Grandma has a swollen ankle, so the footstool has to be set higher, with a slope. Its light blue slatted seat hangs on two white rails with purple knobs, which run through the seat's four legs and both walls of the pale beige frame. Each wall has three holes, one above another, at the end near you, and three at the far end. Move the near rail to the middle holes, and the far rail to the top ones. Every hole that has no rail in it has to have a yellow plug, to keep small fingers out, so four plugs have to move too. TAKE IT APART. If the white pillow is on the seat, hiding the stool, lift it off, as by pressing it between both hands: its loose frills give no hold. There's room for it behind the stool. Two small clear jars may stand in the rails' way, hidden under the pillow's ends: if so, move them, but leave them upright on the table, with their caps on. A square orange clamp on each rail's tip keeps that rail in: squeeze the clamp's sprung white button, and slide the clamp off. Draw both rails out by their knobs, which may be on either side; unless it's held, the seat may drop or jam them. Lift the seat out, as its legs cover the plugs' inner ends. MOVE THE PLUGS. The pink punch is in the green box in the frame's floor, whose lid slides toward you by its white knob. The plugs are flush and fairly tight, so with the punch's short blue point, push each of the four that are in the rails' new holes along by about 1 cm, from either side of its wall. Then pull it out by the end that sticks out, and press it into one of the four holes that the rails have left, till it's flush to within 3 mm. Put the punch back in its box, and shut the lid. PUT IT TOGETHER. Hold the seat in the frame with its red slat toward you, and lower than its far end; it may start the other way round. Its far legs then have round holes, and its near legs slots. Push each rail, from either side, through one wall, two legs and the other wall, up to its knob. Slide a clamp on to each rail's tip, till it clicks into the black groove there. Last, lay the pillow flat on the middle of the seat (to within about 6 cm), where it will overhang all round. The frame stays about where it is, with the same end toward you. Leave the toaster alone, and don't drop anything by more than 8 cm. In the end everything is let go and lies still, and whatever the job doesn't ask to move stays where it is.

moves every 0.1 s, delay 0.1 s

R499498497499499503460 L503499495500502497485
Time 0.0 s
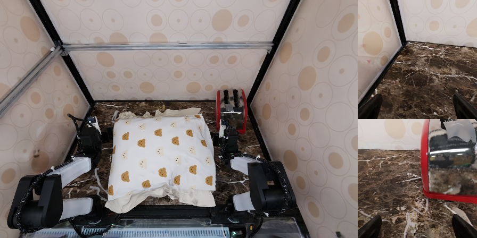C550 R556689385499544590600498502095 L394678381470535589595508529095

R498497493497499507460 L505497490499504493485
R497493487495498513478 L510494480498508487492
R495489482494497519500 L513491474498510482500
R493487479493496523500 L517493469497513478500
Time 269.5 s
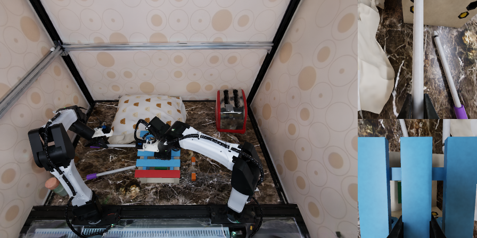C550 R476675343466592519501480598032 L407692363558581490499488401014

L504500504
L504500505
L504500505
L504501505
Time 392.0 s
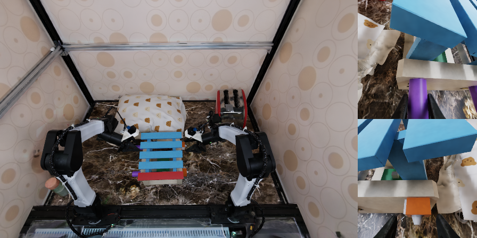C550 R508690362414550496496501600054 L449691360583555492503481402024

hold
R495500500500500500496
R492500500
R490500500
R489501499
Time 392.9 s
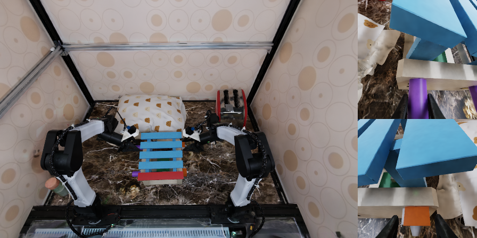C550 R506689363413550496496502600051 L449691360583555492503481402024

R497504498500500499490
R497504498500500499490
R497504498500500499490
R498504497500500499490
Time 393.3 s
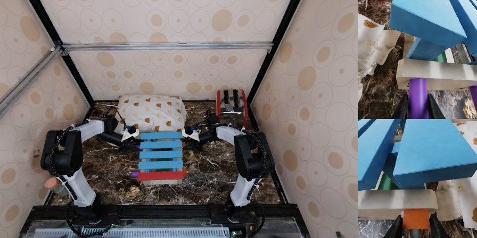C550 R505689363413549496496502600037 L449691360583555492503481402024

R499504498500500499490
R500503499501500499490
R500502499500500499490
R500502499500500499495
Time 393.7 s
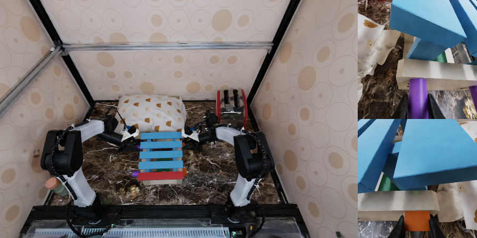C550 R504690362413549495496502600031 L449691360583555492503481402024

R500502499500500498495
R501502499500500498495
R502502499500500499505
R503502499
R504502499
R503502499
R503502499
R503502499
R503502499
R503502499
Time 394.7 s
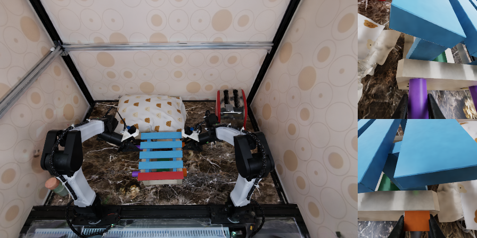C550 R504690362413549495496502600031 L449691360583555492503482402024

R503502499
R503502500
R503502500
R502502500
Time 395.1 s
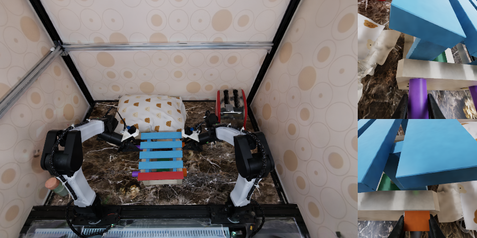C550 R504690362413549495495501600031 L449691360583555492503482402024

R502502499
R501502499
R501501499
R501501499
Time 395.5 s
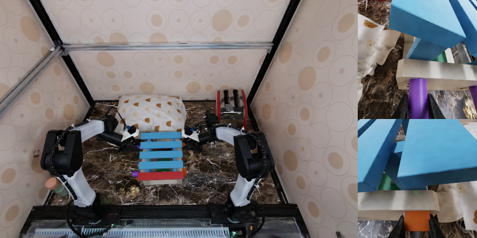C550 R504690362413549495495501600031 L449691360583555492503482402024

R501502499
R501501499
R501501499
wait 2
R503502500499501498500
R504503500
R504502500
R503502500
R503502500
R503502500
R503502500
R503502500
R503502500
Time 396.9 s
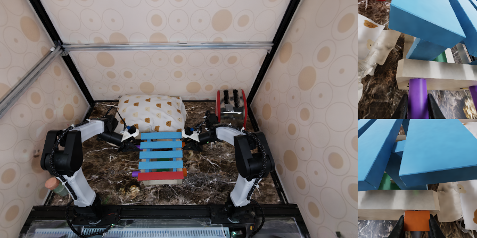C550 R505690362413549495495500600031 L449691360583555492503482402024

R502502500
R501502500
hold
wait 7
R501501500500500499524
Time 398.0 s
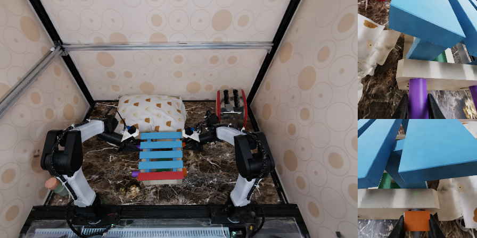C550 R505690362413549496495501600031 L449691360583555492503482402024

R501501500500500499524
R499500502501500500516
R492489505505498507500
R490486505506498509500
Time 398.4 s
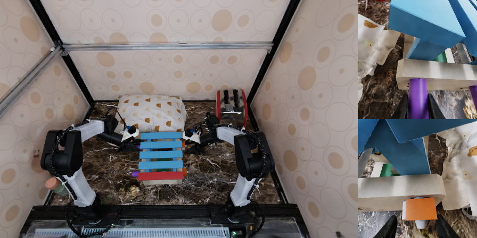C550 R508694361418557495498506600054 L449691360583555492503482402024

R491486504505498508500
R491487503504498508500
R493487502503498507500
R495489501502498506500
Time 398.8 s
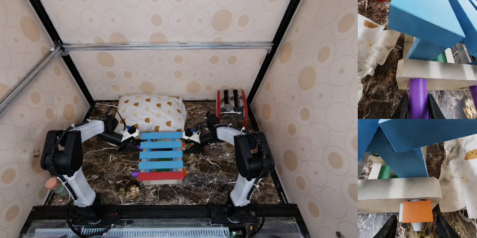C550 R507693362416555496498503600055 L449691360583555492503482402024

R496492500501499504500
R498495500
R499497501
hold
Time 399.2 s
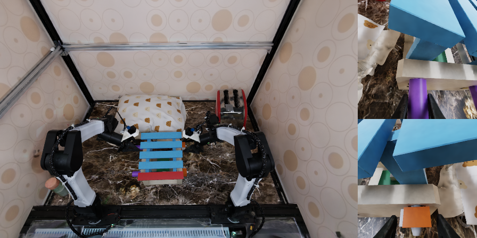C550 R506691362414551496496502600055 L449691360583555492503482402024

hold
hold
L500500499499500501522
L500500499499500501522
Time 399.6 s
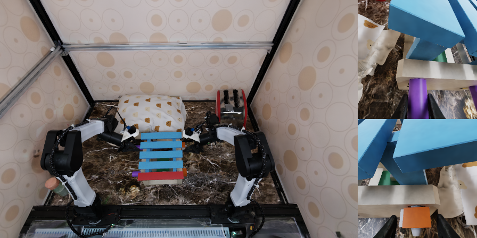C550 R506691362414550496496502600055 L449691360583555492503482402024

L498502501499499503515
L490506507500497507500
L490506507500496507500
L490506507501497507500
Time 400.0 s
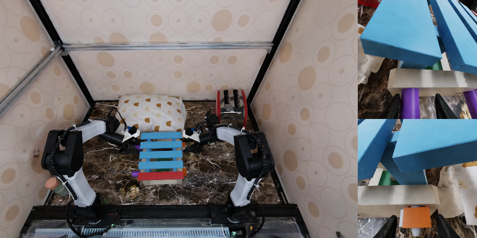C550 R506691362414550496497502600055 L452689357586551489499480402046

R512495501 L480502506501498507500
R524490501 L469497505502498506500
R532486503498501500500 L459491505502497504534
R536484504496502502500 L456489503501498503534
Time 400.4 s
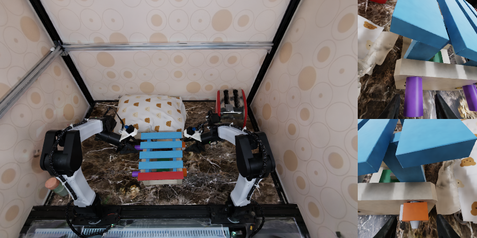C550 R509689364414551497497501600055 L446688359584553492504479402054

R527488500495501503500 L465492499500499502518
R514495500489504506500 L468494500498494500500
R504502503483508509500 L470495502496488498500
R500504509479512512500 L467493507495482497500
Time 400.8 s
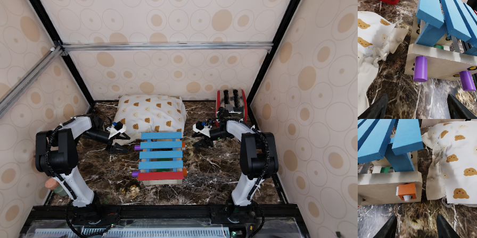C550 R518684367413549501502502600055 L434685361585553499512479403080

R499505515477515514500 L466491510494478495500
R500506518476517514500 L468488511494476494500
R500507519475517514500 L469485513496475493500
R500507520475517515500 L468484515497475493500
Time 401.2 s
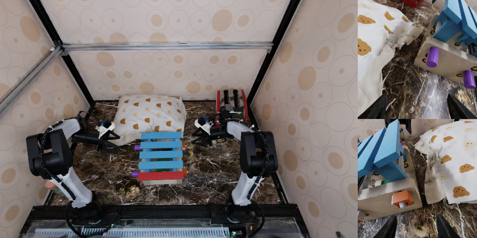C550 R517683370408540505515521597055 L423684363585550515533471410080

R500507522476517515500 L468484516497475493500
R501507523476517515500 L467485518497475493500
R501505525477518515500 L468485519497474493500
R501506529478518514500 L469487526496475491500
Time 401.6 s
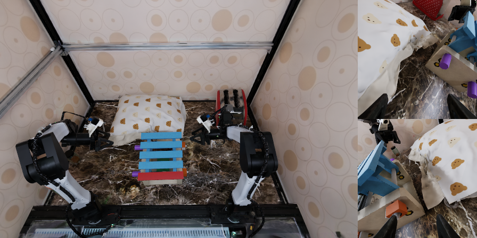C550 R516684375406530513526545586055 L412681367582547534553463424080

R501507531479518514500 L470488532496476489500
R500508536482518514500 L474491541495478487500
R499510537483518513500 L476493547495480485500
R500509531488516509500 L483496540496485488500
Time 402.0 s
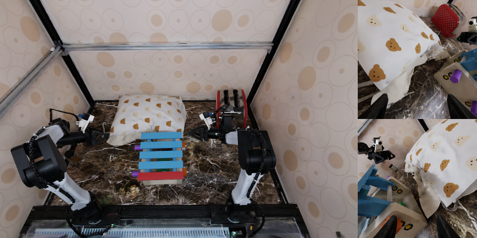C550 R516686382405522523532566568055 L404679375576542550565452441080

R500510532489516508500 L483498543497486487500
R498511533490517508500 L484495547498486487500
R498514531491515507500 L485494544499488489500
R498516533490516507500 L485495547499488488500
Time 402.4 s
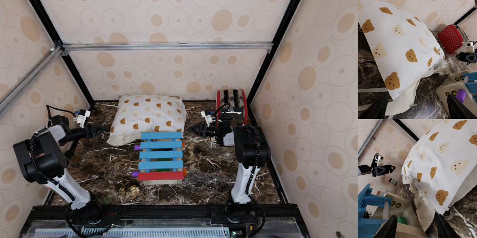C550 R515688390407518533534577554055 L399680385573536558566438457080

R499513536490517507500 L485493551499488487500
R499510534492516506500 L486491547501489489500
R499510536492517507500 L486491550500489489500
R499511538491519508500 L487491552499488488500
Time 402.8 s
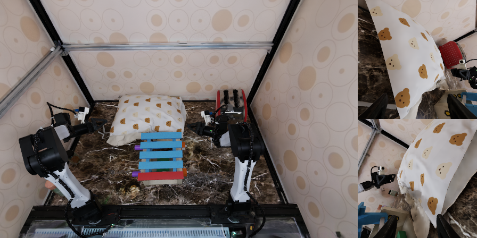C550 R514692397411517541534586538055 L395683396570531564560426471080

R500511534493517506500 L488492547500490491500
R500513536491518507500 L491499546497491489500
R501513539490520508500 L493505547495492488500
R502512534493517507500 L493504541497493492500
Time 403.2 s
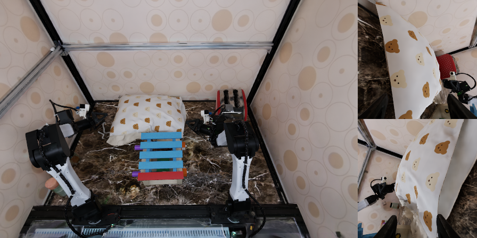C550 R513695405415517551532592523055 L394684407569526567550415481080

R501515535491518507500 L498511539494495490500
R502516537490520508500 L501513538492497489500
R502513532493517506500 L500509533495498492500
R502516533491518507500 L503514532493499490500
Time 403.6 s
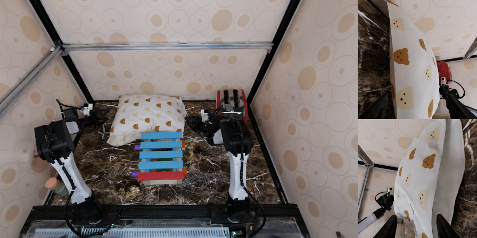C550 R511698414422518560528596508055 L394690417571524567538408493080

R503518534490519507500 L505516531492500489500
R504517531491517506500 L504511529495500491500
R503520530490516506500 L506512526495500491500
R504522528489514505500 L506510523496500491500
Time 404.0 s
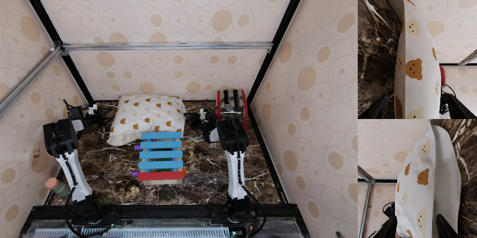C550 R510700422429518568521598496055 L395697425573523564526404505080

R504523529490514505500 L504507525497501492500
R503523523491512503500 L504506522499501494500
R503523519493508502500 L504503517500501496500
R503522516495505500500 L504500513
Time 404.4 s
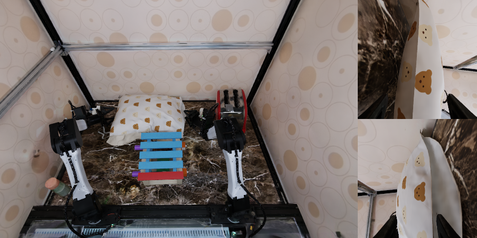C550 R510701429433520572515598487055 L396701429575521562517402513080

R503521515497503500500 L503499512503500499500
R504520513498502499500 L503499511503500500500
R504520512 L502500511503500500500
R505519512499501499500 L502501511504501500500
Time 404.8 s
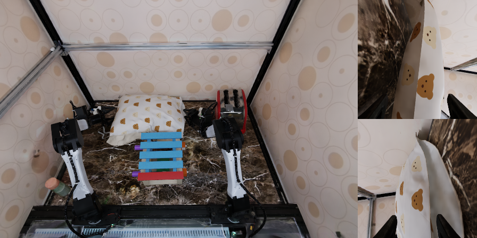C550 R509703433434522572514598483055 L396702431576520561512402517080

R505519512499500499500 L502500511504501500500
R505518509 L503500509504500501500
R505517505 L503499508505500502500
R507516503 L503498508506500502500
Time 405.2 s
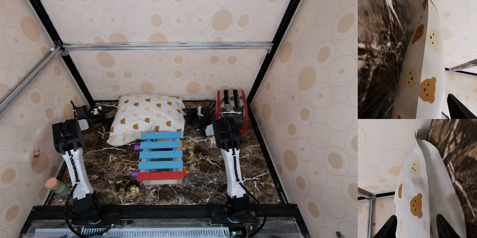C550 R508704435432522570513598483055 L396703432577520561510402519080

R507516504 L502498508506500503500
R508515504500503498500 L501498507506500503500
R508515504500503498500 L501499506505500503500
R507512504501503499500 L500498505504500502500
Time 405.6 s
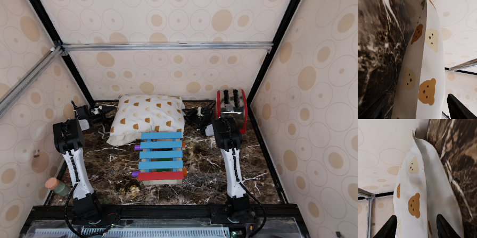C550 R508706435432523570514597481055 L397703433577519561510402517080

R506507504 L499498504503500502500
R504499504503501499500 L498498503
R502496503503501499500
R501496503
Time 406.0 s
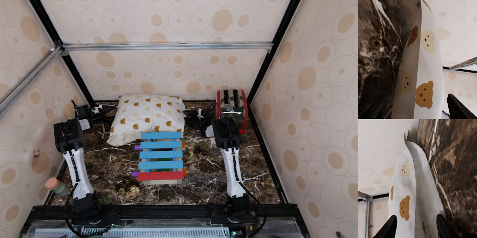C550 R509709435433524570514597480055 L397702434577518561512402514080

R500497502 L500502499
R500498501 L499502499
L499502499
L500502499
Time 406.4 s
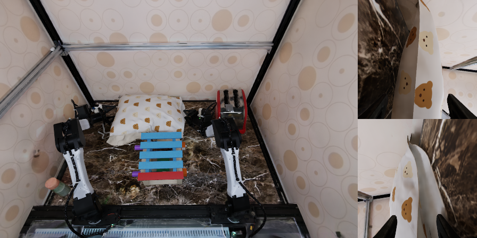C550 R509708436433523571515597482055 L397702434577518561513402513080

L500502499
hold
hold
R494500500499497500500 L506501501
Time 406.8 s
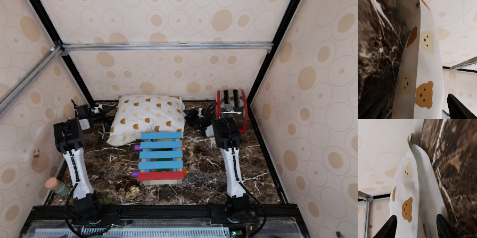C550 R509708436433523571515597482055 L397702434577518561513402513080

R489500501499495500500 L513500502500502500500
R483500502499492500500 L520500504500503500500
R480503500498490500500 L525499505500504499500
R479507497496488500500 L524499505500504499500
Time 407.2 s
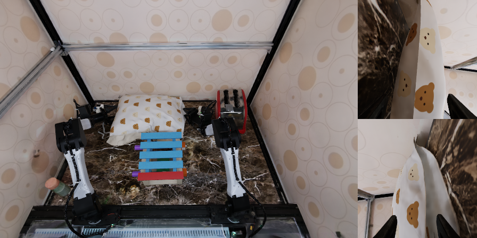C550 R508706438432520571515598486055 L401702434578519560513402514080

R478509494495488500500 L519498506
R476509490495489500500 L515497504501502500500
R474509487495490500500 L516497502501503499500
R474508485496491500500 L518497501501504499500
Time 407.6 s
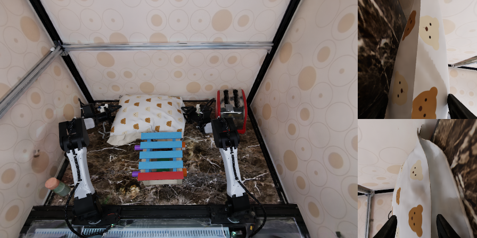C550 R506705440428520566515598487055 L406702435580519557513402514080

R475506485496491500500 L519496500501505498500
R476493485497491501500 L519485498501506498500
R474480483499490501500 L521473496502507498500
R473463481500489502500 L522457494503508498500
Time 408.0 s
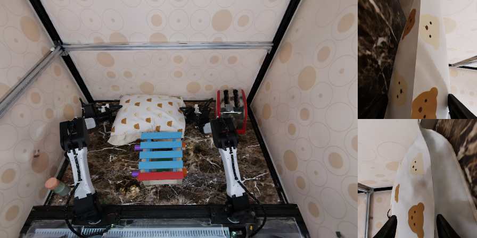C550 R503706439426520565516598487055 L407703435580519557513402514080

R471445480501489502500 L524440493504508498500
R471430478501489502500 L524424493505508498500
R471432480504489503500 L523427494508508498500
R470424479505488504500 L523419494509509498500
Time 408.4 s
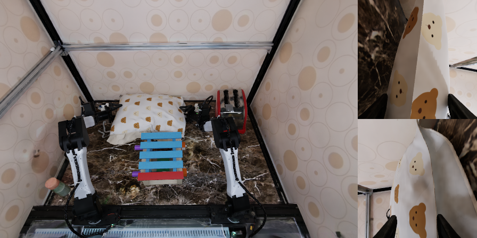C550 R503703438427524563517597483055 L408700435580521556512403519080

R470424478505488504500 L522418493508509498500
R470438478503488503500 L522431492506509498500
R470429478504489504500 L522423491507509498500
R470437479505489504500 L522433491508509498500
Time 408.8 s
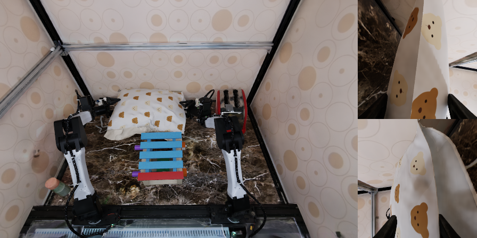C550 R503691438426524563517597483055 L408688435580520556513402518080

R470428479506489504500 L522425490508508498500
R470433480507489504500 L522434490508508498500
R471423480507489504500 L522424490508508498500
R470430480507489505500 L522431490509509498500
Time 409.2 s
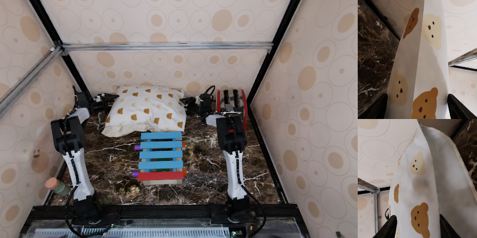C550 R503684437426526563518597481055 L408679435580521556513402518080

R471438480507489505500 L522439490508509498500
R471431478507489505500 L522432488508509498500
R471438478506489504500 L522439488507509498500
R471424477507489504500 L522426487508508498500
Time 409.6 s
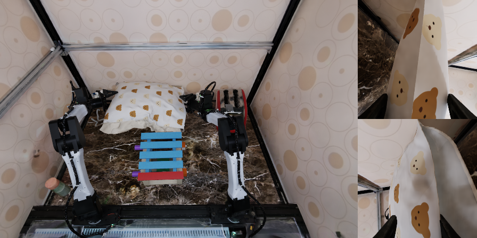C550 R503678437426526563518597481055 L408672435580521556513402518080

R471427478508489505500 L523431486509508498500
R472434478509489505500 L523438486509508498500
R473427475509489505500 L523430484509508498500
R472435475508489505500 L523438485508509498500
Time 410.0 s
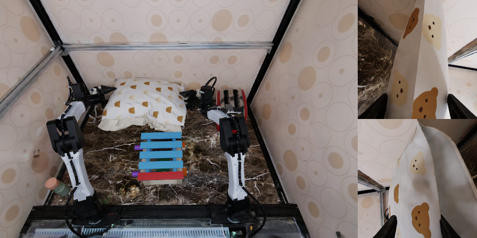C550 R503671437426526563518597481055 L408665435580521556513402517080

R472438475507489505500 L523442486508509498500
R473427473508489505500 L524431483508508498500
R473433474508489505500 L524437483508508498500
R473437475508489505500 L524440483509508498500
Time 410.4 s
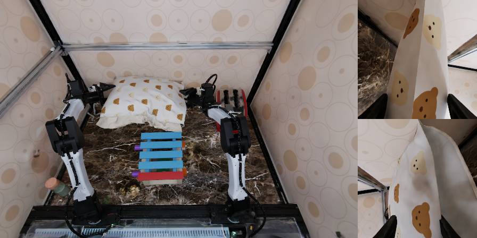C550 R503667437426526562518596481055 L408661435580521556513402518080

R477428468509489505500 L526431476510508498500
R477435468508489505500 L526437477509508498500
R476438469508489505500 L525443479508509498500
R479431465510489505500 L528437474508509498500
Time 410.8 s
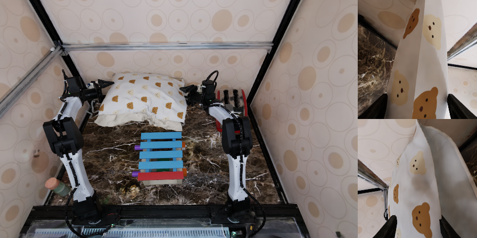C550 R503661435426526562518597481055 L408654433580520556514402516080

R479439467509489504500 L527445476507509497500
R485435457509489504500 L532439464509508497500
R484441460509489505500 L531443466510508498500
R490440451509489505500 L535440457510509498500
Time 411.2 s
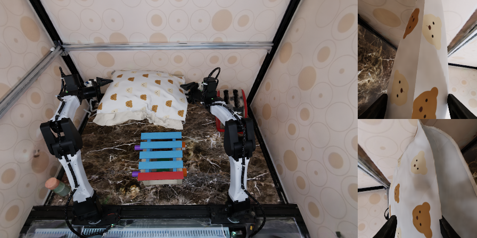C550 R504654432426525563518597483055 L409649429580520557513402516080

R487449458509489505500 L532446468511509498500
R492456451509489504500 L536454460511509498500
R496459446510489504500 L539458454512509498500
R495463448510488504500 L537460456511509498500
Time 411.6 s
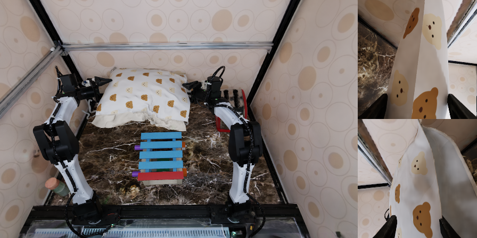C550 R507648425427523564518597485055 L412643422580519557513402514080

R497459446512488505500 L538456454514509499500
R498457445514488505500 L537455452516508499500
R496462447513487505500 L535462454514508499500
R497462446514487505500 L535463453514508499500
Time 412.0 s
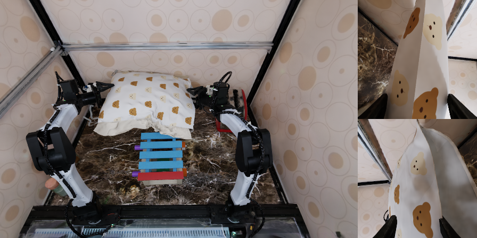C550 R512648417427523565518597486055 L417642413580518557513402512080

R498463445515487504500 L534464453515507499500
R496467448513487504500 L532468457513507499500
R497466446513487504500 L532467455514507499500
R499466445514488504500 L532466454515507500500
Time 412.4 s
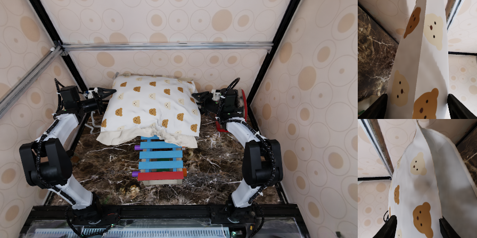C550 R518646405427520565518598490055 L424640400580515558513401507080

R497470448513488504500 L530471456513507500500
R498470446513487503500 L530471454513507500500
R499471445514487503500 L529472453514506499500
R497474449512487503500 L527476457512506499500
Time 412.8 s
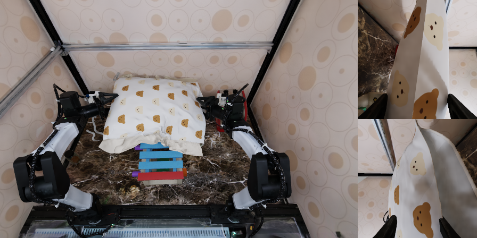C550 R524645395427516566517598495055 L429639390580513558514401502080

R496476445511487503500 L525476455512506499500
R495477444511487502500 L523476453513505499500
R493481447510487502500 L521479457511505499500
R492484445509487502500 L519480454511505499500
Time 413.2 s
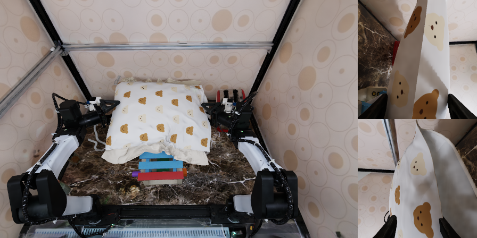C550 R529643385427513567517599500055 L434639379580510559514401499080

R491488442508487502500 L517481453511505500500
R489492447506488502500 L515485458509505500500
R488493445506488502500 L513487455508506499500
R487496444504488502500 L511491454506506499500
